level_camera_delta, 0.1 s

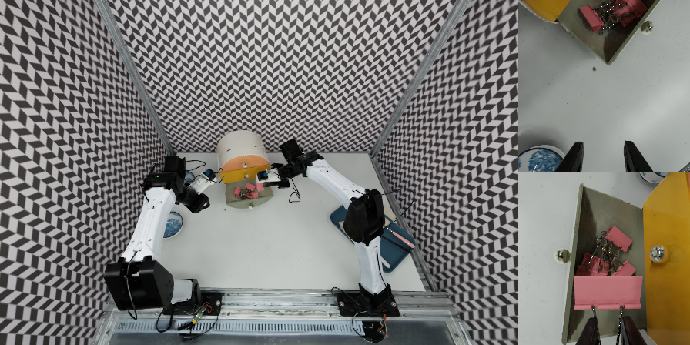R 27 716 520, -66 74 11, -25 -36 90, 20. L -211 674 401, 28 91 31, 76 -1 -65, 32. Camera 880, -1 78 63, 100 1 0

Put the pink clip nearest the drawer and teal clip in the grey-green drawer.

R463484510511504500484 L500500500500500500501
